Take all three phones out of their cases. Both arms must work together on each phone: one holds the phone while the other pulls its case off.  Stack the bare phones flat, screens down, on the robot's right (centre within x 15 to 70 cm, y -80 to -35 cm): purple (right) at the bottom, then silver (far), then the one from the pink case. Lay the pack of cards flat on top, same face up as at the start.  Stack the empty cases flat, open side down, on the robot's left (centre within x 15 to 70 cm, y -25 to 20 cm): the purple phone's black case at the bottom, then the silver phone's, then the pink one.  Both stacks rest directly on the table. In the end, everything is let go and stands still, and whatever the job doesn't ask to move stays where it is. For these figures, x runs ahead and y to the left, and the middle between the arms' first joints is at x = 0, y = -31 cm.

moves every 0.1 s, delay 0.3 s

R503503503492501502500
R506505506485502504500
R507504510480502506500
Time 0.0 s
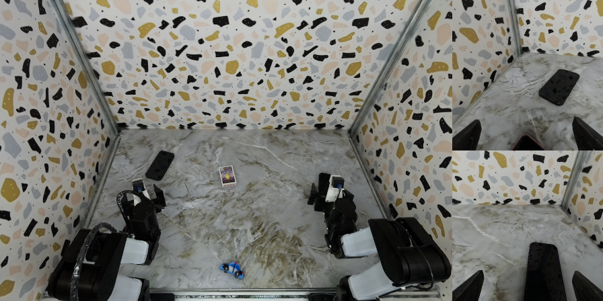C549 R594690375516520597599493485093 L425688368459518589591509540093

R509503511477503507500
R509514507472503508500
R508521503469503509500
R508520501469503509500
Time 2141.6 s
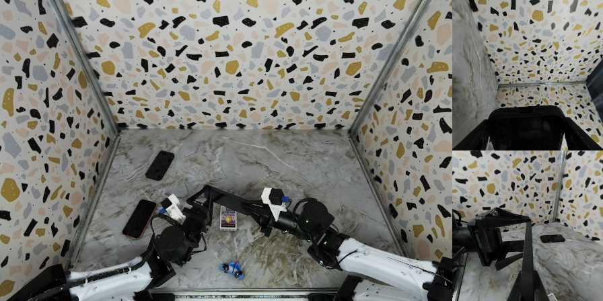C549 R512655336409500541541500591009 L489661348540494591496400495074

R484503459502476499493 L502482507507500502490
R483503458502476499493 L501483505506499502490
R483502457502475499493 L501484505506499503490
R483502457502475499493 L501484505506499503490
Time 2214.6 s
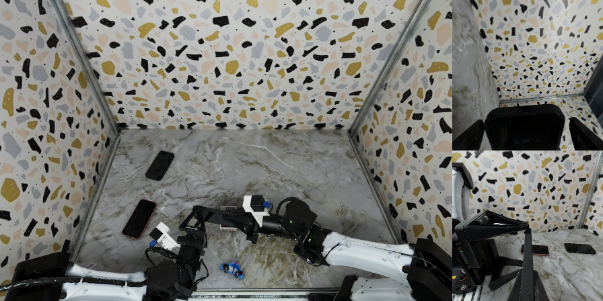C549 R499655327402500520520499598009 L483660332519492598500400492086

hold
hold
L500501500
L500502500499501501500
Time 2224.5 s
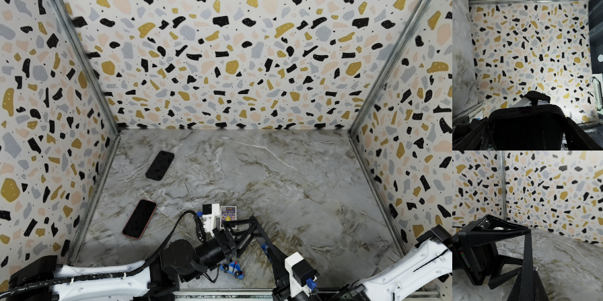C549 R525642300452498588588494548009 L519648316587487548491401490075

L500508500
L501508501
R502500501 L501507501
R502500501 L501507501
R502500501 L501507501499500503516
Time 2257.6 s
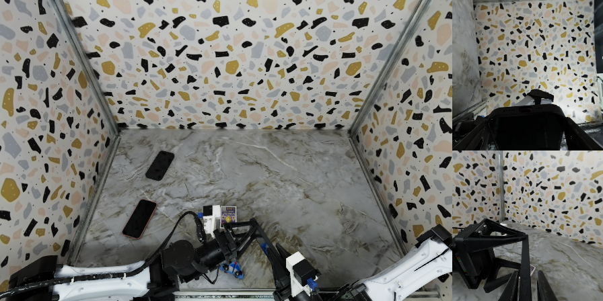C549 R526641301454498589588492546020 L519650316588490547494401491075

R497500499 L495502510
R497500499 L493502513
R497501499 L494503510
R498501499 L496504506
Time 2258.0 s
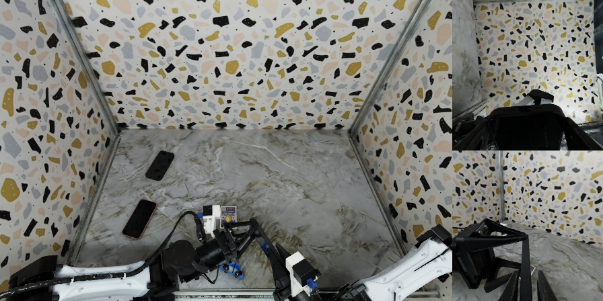C549 R526641300454497589588492546020 L519650316587490548494401491075

L499505501499503501490
L499506502499503502490
L499506503499503502490
L497506506
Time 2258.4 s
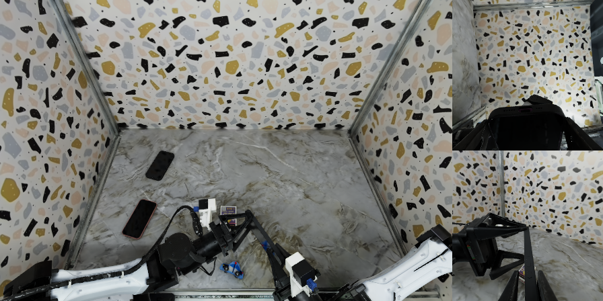C549 R526641300453498588588492547020 L517649321586489550493401491075

L497506505
L499506501499503501490
L501506498499503501490
L501506497
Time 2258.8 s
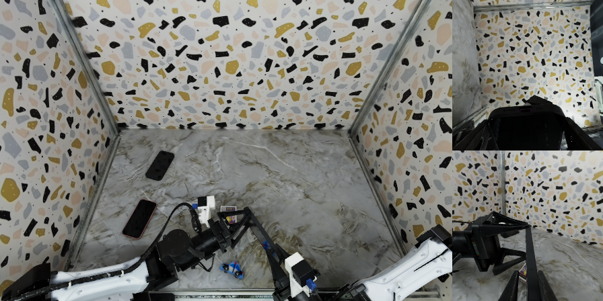C549 R526641300452498588588492547020 L516649323586489549493401490075

L501506498
L500506498
L500506499
L500506500
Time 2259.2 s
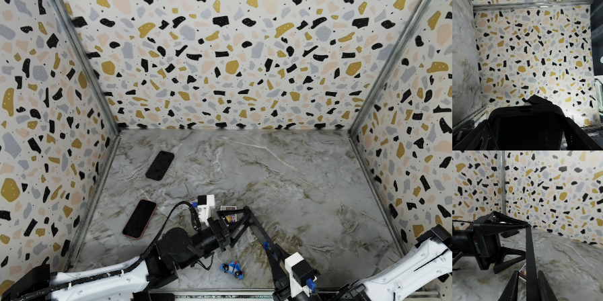C549 R526641300452498588588492547020 L516649323587489548493401491075

L499506500
L499506500
L499506500
L499506500
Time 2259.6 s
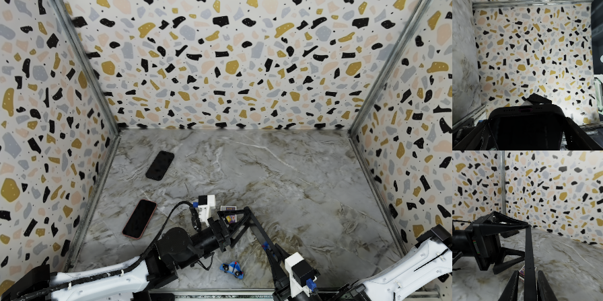C549 R526641300452498588588492547020 L516649323588489547493401491075

L500504500
L500503500
hold
hold
hold
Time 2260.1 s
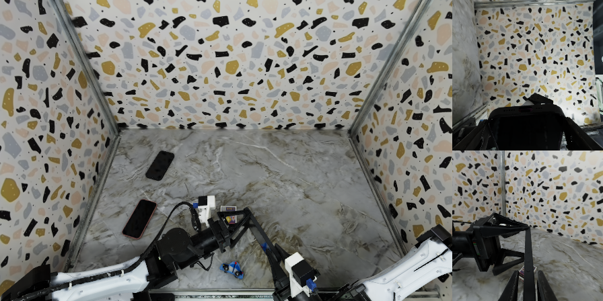C549 R526641300452498588588492547020 L516650323588490547493401491075

hold
hold
R500499500500500500481
R500499500500500500481
R500499500500500500492
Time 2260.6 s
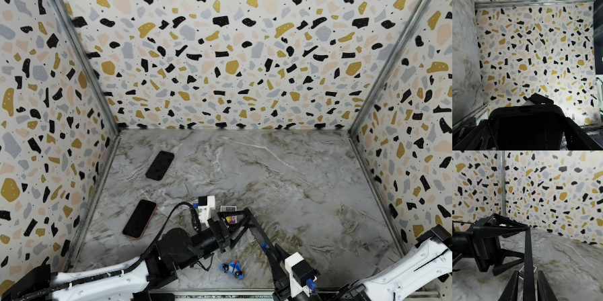C549 R526641300452498588588492547020 L516650323588490547494401492075

R500499500500500500492
R500499500500500500492
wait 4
L503500502500501500490
L506499504500502500490
L508499505500503500490
L507499505
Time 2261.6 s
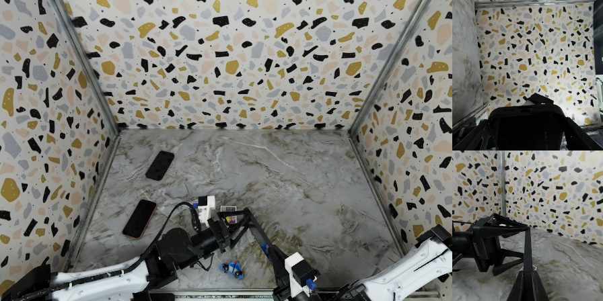C549 R526641300453498588588492547009 L516650323588490547494401492075

R498500499 L507499505500502502490
R498500499 L508498506499502502490
R497499498 L508498507499502502490
R497500498 L508498507
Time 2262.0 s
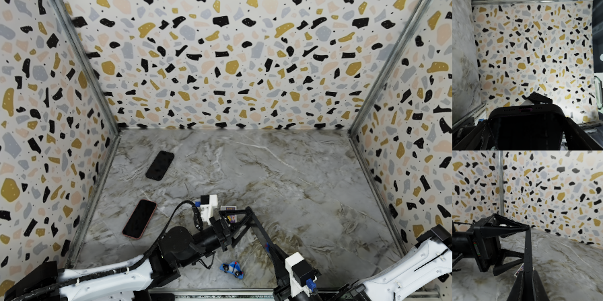C549 R527641301454497589589491546009 L517650324589489545492401491075

R496500498499497501493 L507498505
R496500497499497500493 L506498504
R495500497499497501492 L505498503
R495500497499497500492 L504498503
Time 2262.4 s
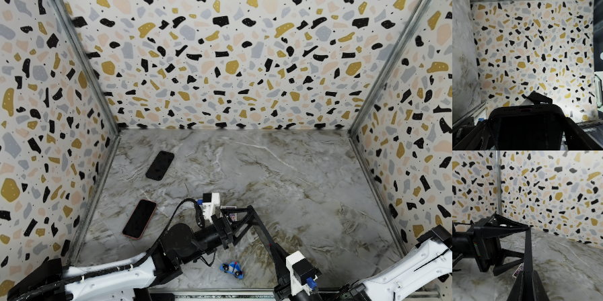C549 R527641301456497590589491544009 L518650324589489543492401491075

R495499497499497500492 L504497503
R495498496500497500492 L504496503
R495499496500497499493 L503497502
R494500496500497499493 L503498502
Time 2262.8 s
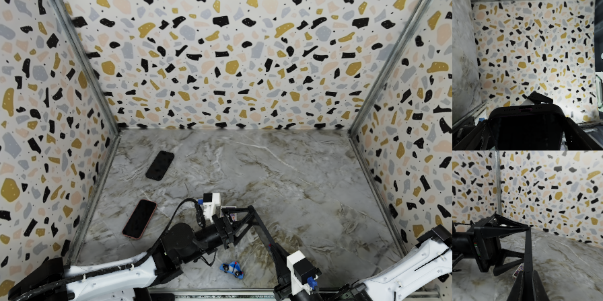C549 R528642302456497590590492544009 L519651325589490543492401492075

R494500496500496499493 L503498502
R494499496500496499493 L503498502
R494499495500496499493 L503498501
R494500495500496499493 L502498501
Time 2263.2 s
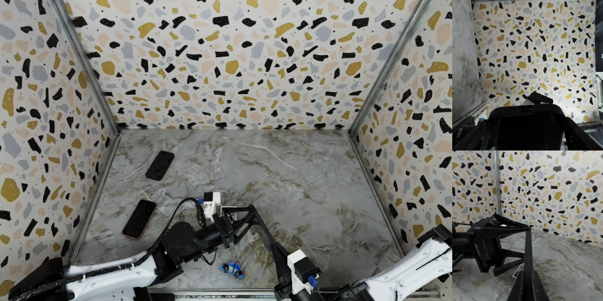C549 R528641302456497590590492544009 L519650325590490543493401492075

R494500495500496499493 L502498501
R494499495500496499493 L502498501
R494499495500497499493 L502498501
R494500495500497499493 L502498501
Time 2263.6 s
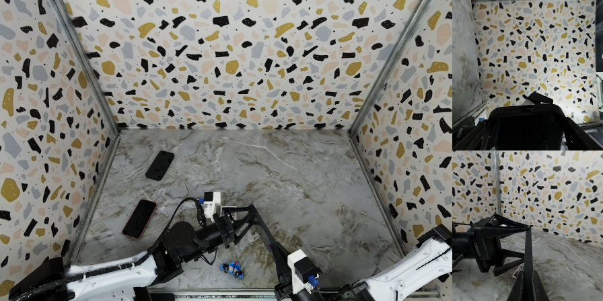C549 R528641302456497590590493544009 L519650325590490543493401492075

R494500495500496499493 L502498501
R494500496500496499493 L502499501
R494500496500496499493 L502499501
R494500495500496499493 L502499501
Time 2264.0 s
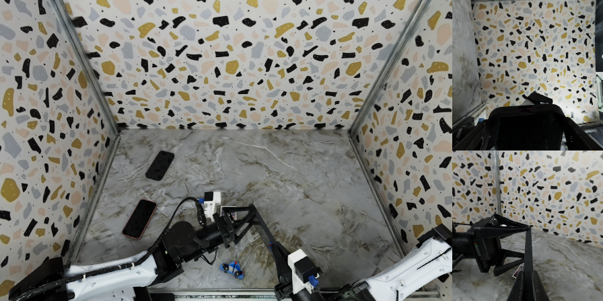C549 R528641302456497590590492544009 L519650325590490543493401492075

R494500495500496499493 L502499501
R494500495500496499493 L502499501
R494500495500496499493 L502499501
R494500495500496499493 L502499501
R494501495500497499493 L503499502
R494500495500497499493 L504499503
R494500495500496499493 L505498503
R494499495500496500493 L505498504500501501490
R493500495500496500493 L505498504
R493500494500496500493 L505498504
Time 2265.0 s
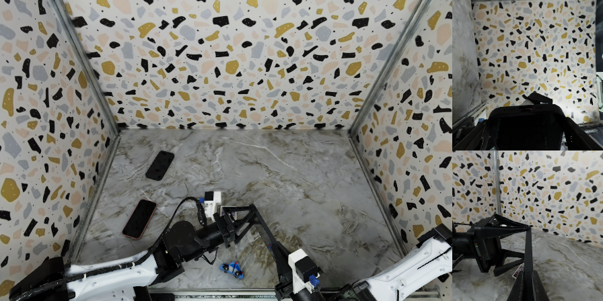C549 R528641302456497590590493543009 L519650325590490543493401492075

R492500493500496499493 L504499502
R492501493500495499493 L504500501
R492502493500495500493 L503500502
R492502493500495500493 L503500502
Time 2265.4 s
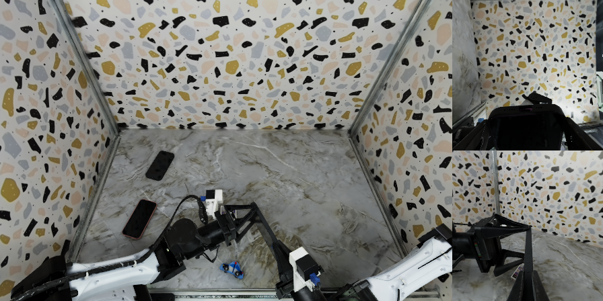C549 R529640303457497590590493543009 L520649326590490543493401492075

R492502492500495500493 L503501501
R492503493500495500493 L503501501
R492504493499495500493 L503502501
R492504493499495500493 L503503501
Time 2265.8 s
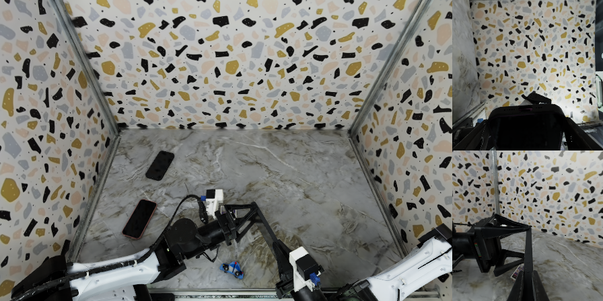C549 R529640303457497590590492542009 L520649326590490543492401492075

R492505493499495500493 L503503501
R492505492499495500493 L503503501
R492504492499495500493 L502502501
R492503492500495500493 L502501501
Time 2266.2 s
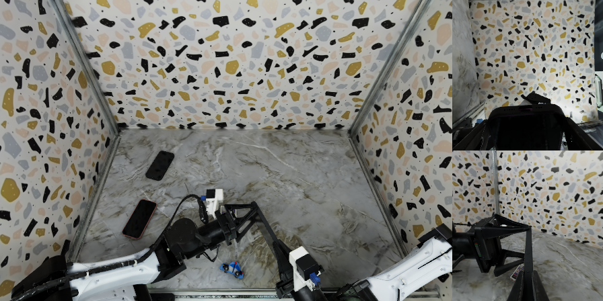C549 R529640303457497590590492542009 L520649326590489543492401492075

R492503492500495500493 L502501501
R492502492500495500493 L502501501
R492502492500495500493 L502501501
R492503492500495499493 L503501502
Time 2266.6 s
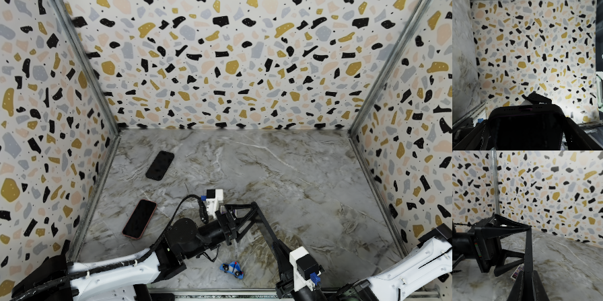C549 R529640303457497590590493542009 L520649326590490543493401492074

R492503492500495500493 L504501502
R492504492500495500493 L505501503500501502490
R492504492499495500493 L505502503
R492505492499495500493 L506502504
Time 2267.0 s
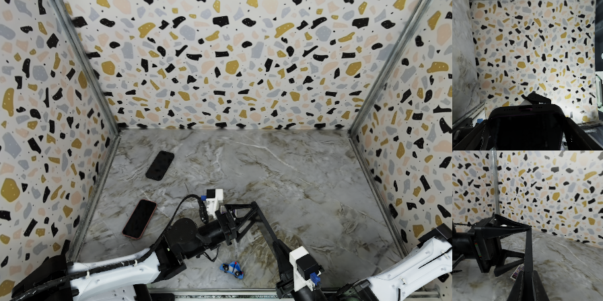C549 R529640303457497590590492542009 L520649326590490543492401492074

R492505492499495500493 L506502504
R491505491499495500493 L505502503
R491504491500495500493 L504501503
R490503490500494500493 L504501502
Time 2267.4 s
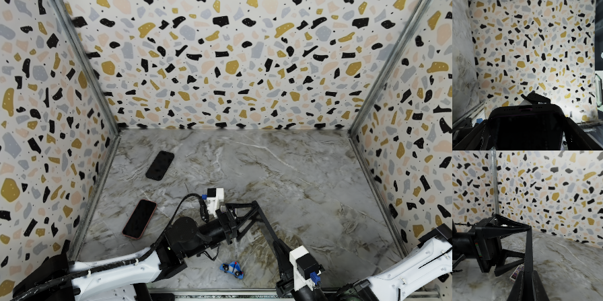C549 R529640303458497591590492542009 L521649327590490542492401492074

R490503490500494499493 L504500502
R490503490500494499493 L504500502
R490503490500494500493 L504500502
R490503490500494499493 L504501502
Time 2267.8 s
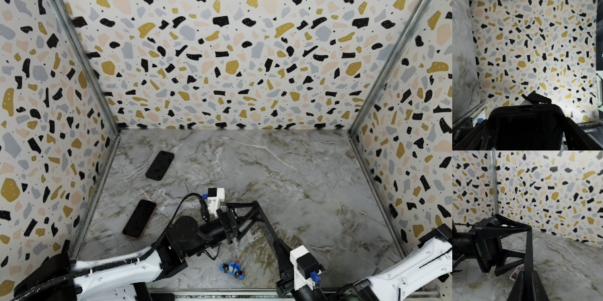C549 R529640303458497591591493542009 L521649327590490542492401493074

R490503490500494500493 L504501502
R490504490500494500493 L504501502
R491505490500494500493 L504502502
R491505490500494500493 L504503502
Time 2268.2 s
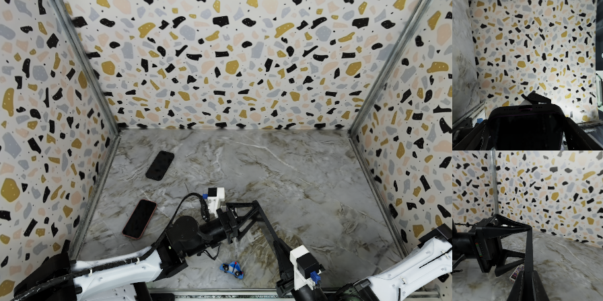C549 R529640303458497591591493542009 L521649327590490541492401492074

R491506490499494500493 L503503502
R491507490499494500493 L503504502
R491507490499494500493 L503504502
R491507491499494500493 L504504502
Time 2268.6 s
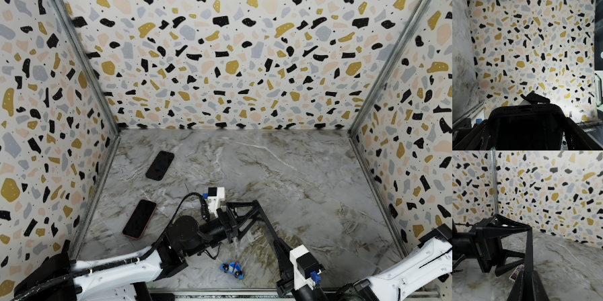C549 R529639303458497591591492542009 L521648327590489541492401492074

R491506490499494500493 L505503503500501502490
R490505490500494500493 L506502503
R490504490500494499493 L506500504
R490503489500494499493 L506499504
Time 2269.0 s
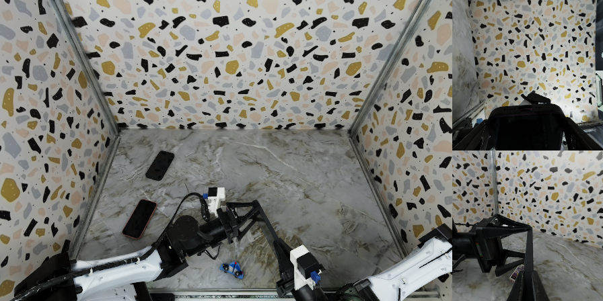C549 R529640304458497591591493542009 L522649327590490541492401492074

R490503489500494500493 L507499504
R489503489500494499493 L506499503
R489503489500494500492 L506499502
R489503488500493500492 L505500503
